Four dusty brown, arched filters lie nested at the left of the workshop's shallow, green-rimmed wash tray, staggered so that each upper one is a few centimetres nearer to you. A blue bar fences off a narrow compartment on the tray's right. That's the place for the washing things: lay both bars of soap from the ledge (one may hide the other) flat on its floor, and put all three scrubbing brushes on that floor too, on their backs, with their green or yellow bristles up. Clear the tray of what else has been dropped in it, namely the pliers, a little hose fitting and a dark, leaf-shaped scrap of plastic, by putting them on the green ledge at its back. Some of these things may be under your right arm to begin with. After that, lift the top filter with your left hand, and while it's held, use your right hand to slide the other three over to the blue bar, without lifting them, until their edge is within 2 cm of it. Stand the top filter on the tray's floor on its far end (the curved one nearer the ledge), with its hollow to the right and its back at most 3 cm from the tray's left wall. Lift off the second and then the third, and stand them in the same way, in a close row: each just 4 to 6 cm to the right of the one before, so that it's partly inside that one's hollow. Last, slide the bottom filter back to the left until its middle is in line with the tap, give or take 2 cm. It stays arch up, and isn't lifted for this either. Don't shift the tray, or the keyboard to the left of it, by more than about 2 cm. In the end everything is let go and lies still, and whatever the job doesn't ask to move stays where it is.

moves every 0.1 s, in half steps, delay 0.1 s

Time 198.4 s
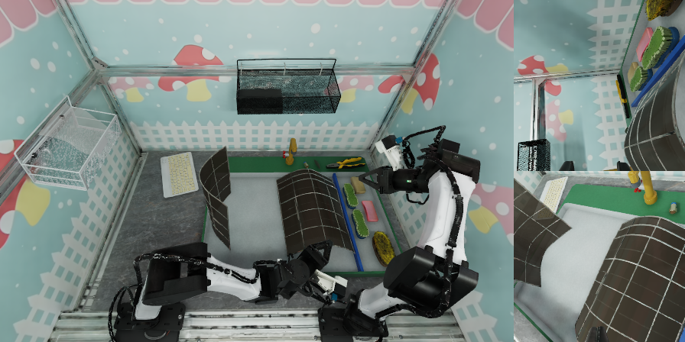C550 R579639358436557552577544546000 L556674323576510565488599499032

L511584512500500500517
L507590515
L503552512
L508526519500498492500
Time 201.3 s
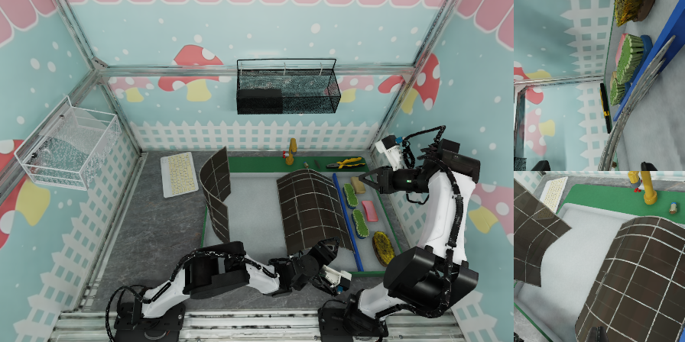C550 R579639358436557552577544546000 L568693332576510564489599498056

L500500498500500500460
L500500500500500500460
L500500500500500500462
L500500500500500500483
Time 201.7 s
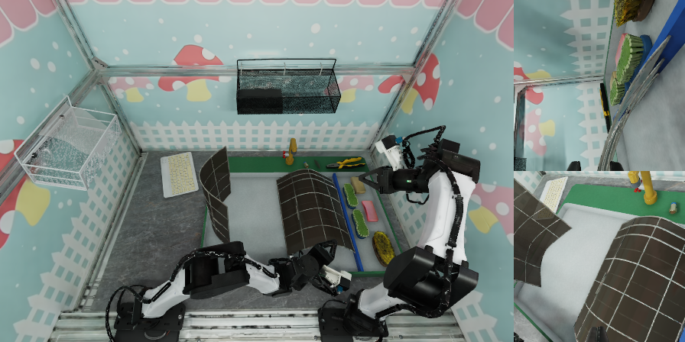C550 R579639358436557552577544546000 L568693332576510564489599498012

L500500498500500498495
L500498500500500498495
L500498500500500498495
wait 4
L496452501497498497496
L493406504497496497496
L472372514489488488496
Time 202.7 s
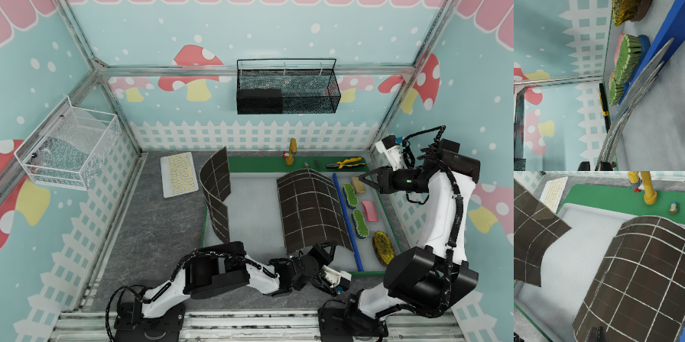C550 R579639358436557552577544546000 L568693332576511564487599498005

L455342526481480478496
L458366523484482475496
L444386533480476476496
L433410539475472477496
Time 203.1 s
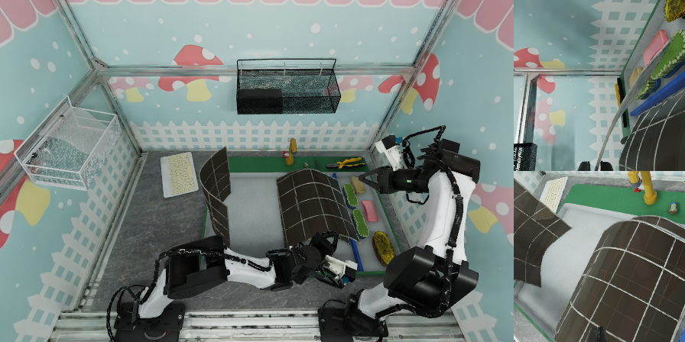C550 R579639358436557552577544546000 L564672334574507567500600491005

L418408545468466476496
L410386546467464470496
L405376545466462466496
L405382545466462464496
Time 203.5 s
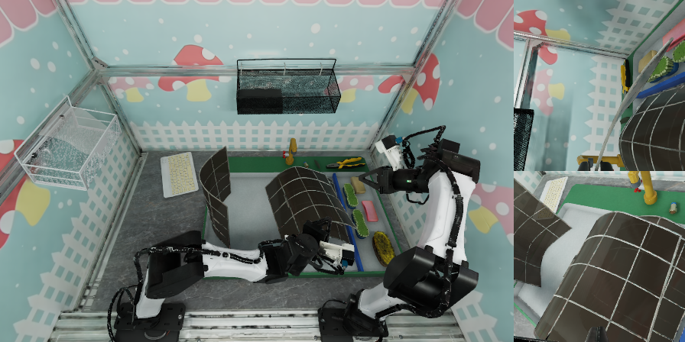C550 R579639358436557552577544546000 L555660340564510576513596477005

L405394545466462466496
L407400543466462466496
L403404542466460464496
L400406540466460464496
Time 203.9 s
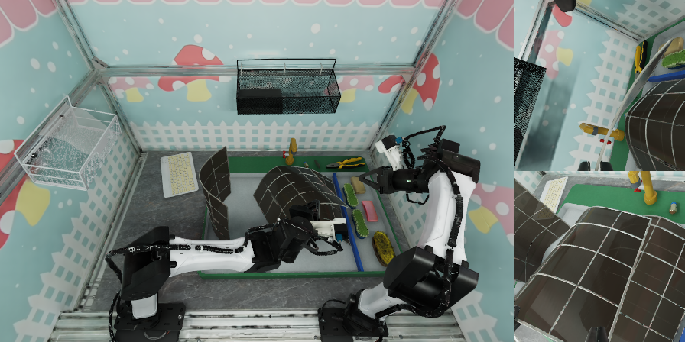C550 R579639358436557552577544546000 L544648346553514584532588465005

L398412539466460464496
L394420537466462464496
L393428536466462466496
L391436534466462466496
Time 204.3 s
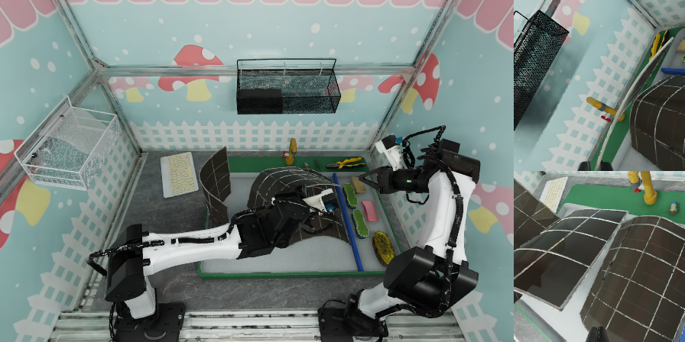C550 R579639358436557552577544546000 L533637353542521589552574458005

L390442532468462466496
L389450528468462466496
L387458527468462466496
L389460524468462466496
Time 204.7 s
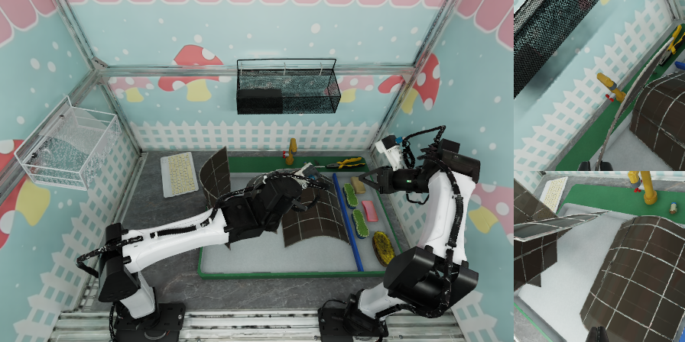C550 R579639358436557552577544546000 L522632359532529590568560457005

L388470522468462466496
L390476520468464464496
L393488517468466464496
L395494515468466464496
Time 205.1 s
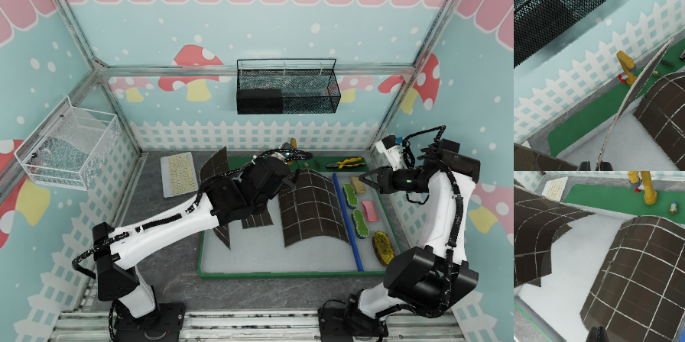C550 R579639358436557552577544546000 L507631366518541589585539465005

L396502512468468464496
L400508511468468464496
L402514509470468464496
L404518509470468464496
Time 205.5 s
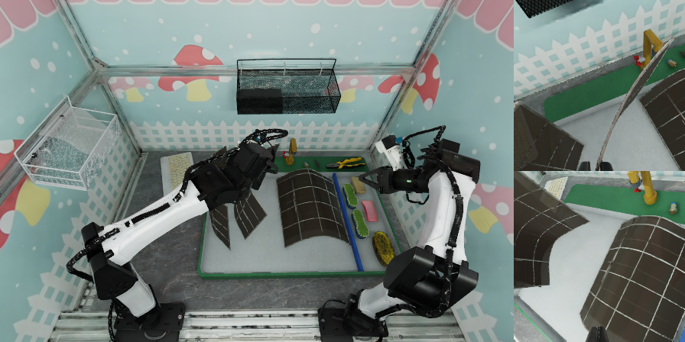C550 R579639358436557552577544546000 L496635371511552585594522474005

L430506497480478472496
L435512492483484477496
L441516490486486481496
L441518490486488483496
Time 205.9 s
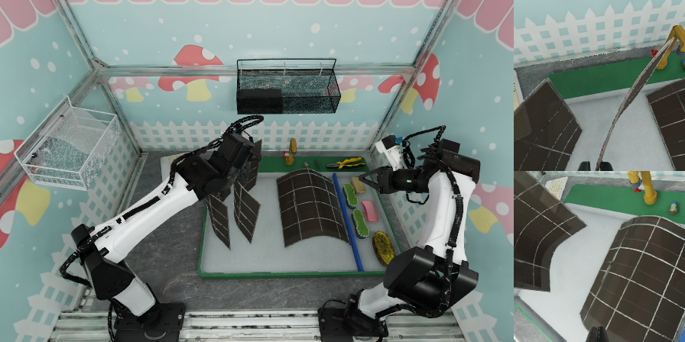C550 R579639358436557552577544546000 L485640374509561579599505485005

L451506492491490488496
L458500487496494493496
L464496483
L462494484
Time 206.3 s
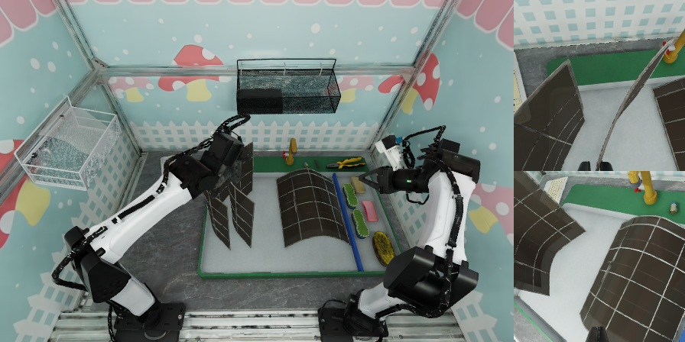C550 R579639358436557552577544546000 L480644375508564576599501489005

L463488488
L465484491505498497496
L469484490
L469486490
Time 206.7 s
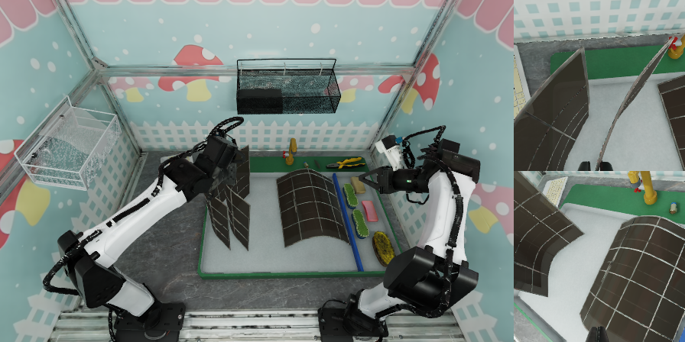C550 R579639358436557552577544546000 L477646375508565576600499491005

L469488490
L473484489
L479480490
L483478489
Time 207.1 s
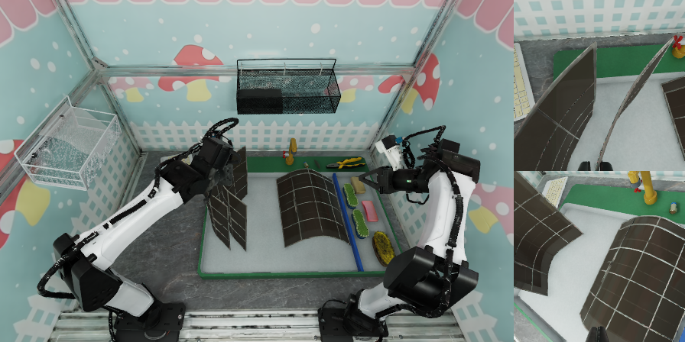C550 R579639358436557552577544546000 L475647375508565575600499491005

L483478489
L483480489
L483480489
L484482491
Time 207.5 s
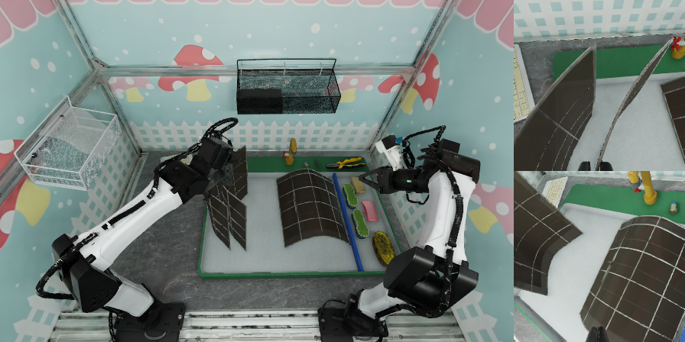C550 R579639358436557552577544546000 L474646374508565576600498490005

L489490494
L493500497
L498506500
L498506500
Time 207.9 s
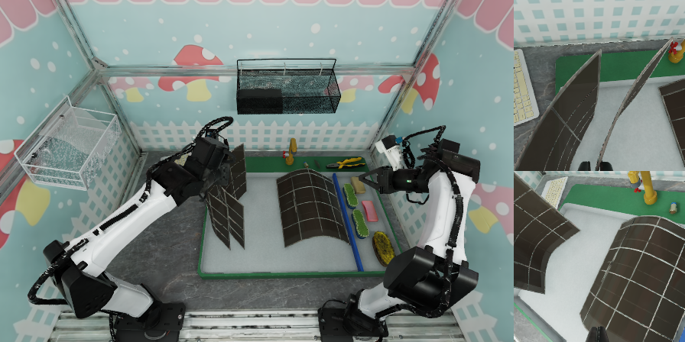C550 R579639358436557552577544546000 L473643373509563577599498490005

L498504500
L498504502
L498504500
L498504500
L500504500
L500504500
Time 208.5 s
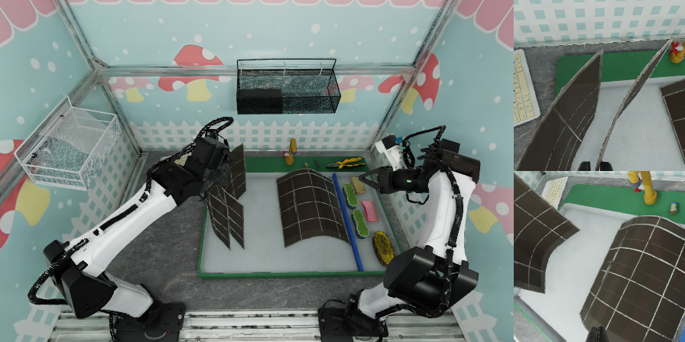C550 R579639358436557552577544546000 L473643373509563577600498490005

L500504500
L500504500
L502504502
L502504502
L500510502498498500496
L500514502
L498518502498494500496
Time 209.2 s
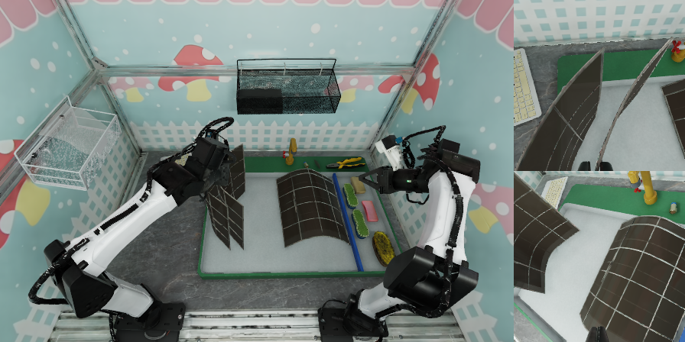C550 R579639358436557552577544546000 L472644373508563577600499491005

L498520502498494500496
L499518504498492500496
L499512504500494498496
L501506504
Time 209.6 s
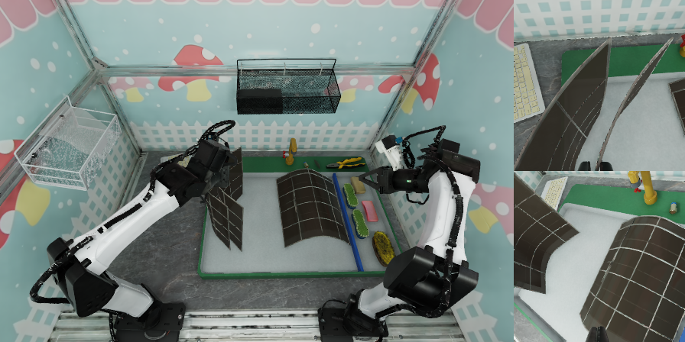C550 R579639358436557552577544546000 L471647374505565576600501493005

hold
hold
hold
hold
hold
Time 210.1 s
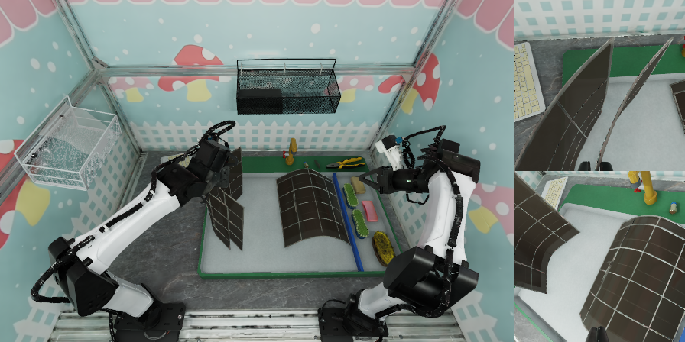C550 R579639358436557552577544546000 L471648374504564576600500494005

hold
hold
hold
hold
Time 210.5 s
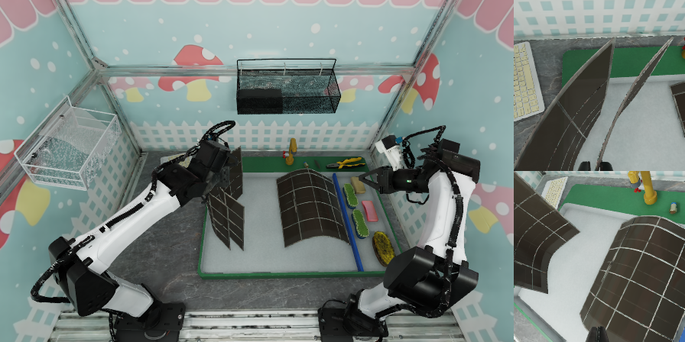C550 R579639358436557552577544546000 L471648374504564576600500495005

L502500500500500500522
L502500500500500500522
L502500500500500500516
hold
hold
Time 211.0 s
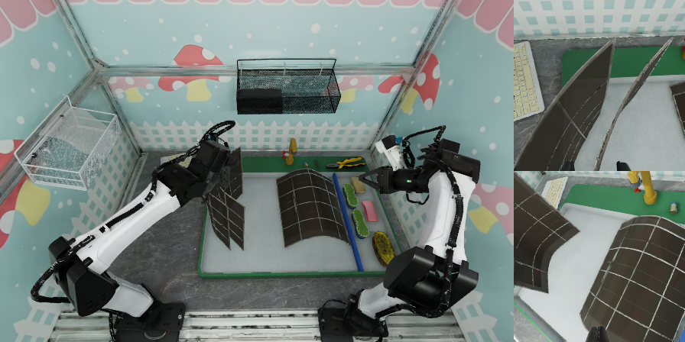C550 R579639358436557552577544546000 L472648374504564576600500495025

hold
L501472494
L499444488
L502420481502502502500
L501410477
L520442471507508515500
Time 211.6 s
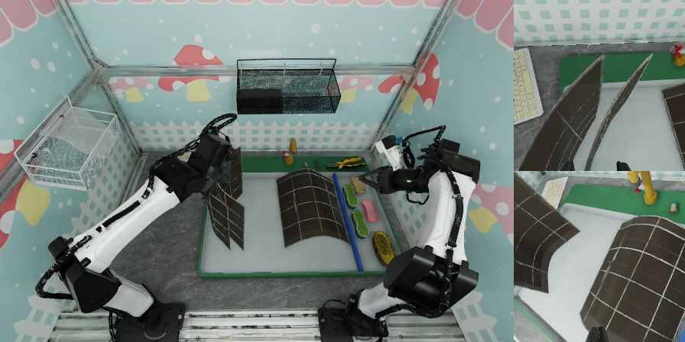C550 R579639358436557552577544546000 L474637373506562578600498493025

L542474468510516527500
L563502468516522535500
L568504473521524538500
L567500479527524539500
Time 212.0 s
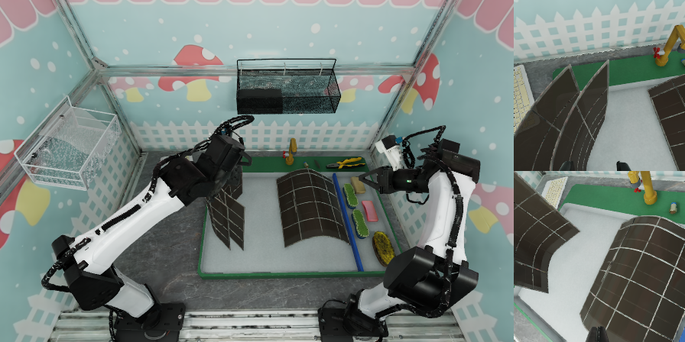C550 R579639358436557552577544546000 L483634368509558581598508484025

L568496485531524538500
L569496487533524538500
L571496487534526536500
L570496485534526536500
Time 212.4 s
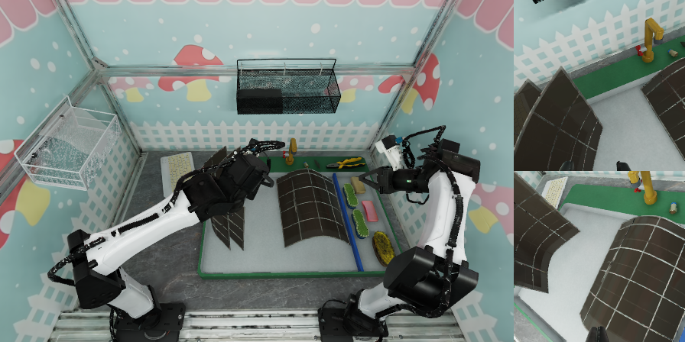C550 R579639358436557552577544546000 L495636363512549586592528472025

L570496485534526536500
L572500482534526536500
L572504482534526534500
L570508481534528534500
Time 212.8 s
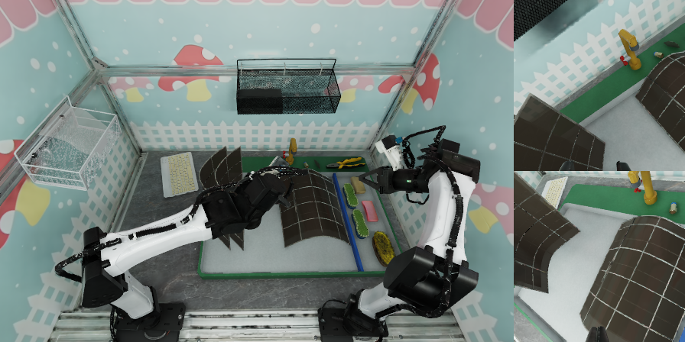C550 R579639358436557552577544546000 L507639358518539590580548464025

L569508479536528533500
L569510477535528531500
L570512475535528531500
L570516475535530531500
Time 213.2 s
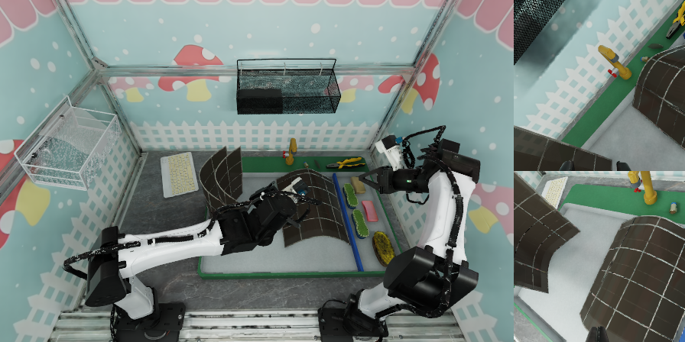C550 R579639358436557552577544546000 L518644353526529592563567461025

L568518475535530529500
L566520473535530529500
L567520469535532529500
L568522467535534529500
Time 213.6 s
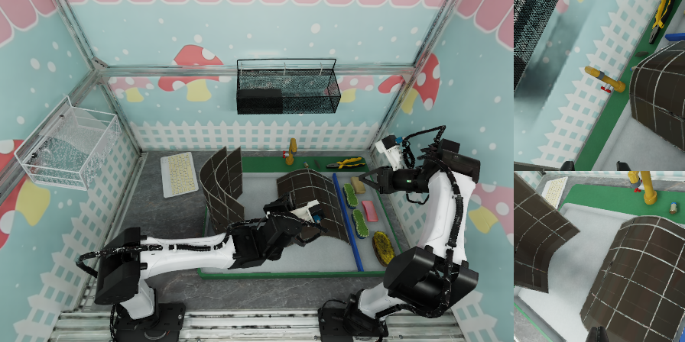C550 R579639358436557552577544546000 L528651349535521591544582464025

L570526464533534530500
L572530464533536528500
L572532462533536528500
L571536460533538528500
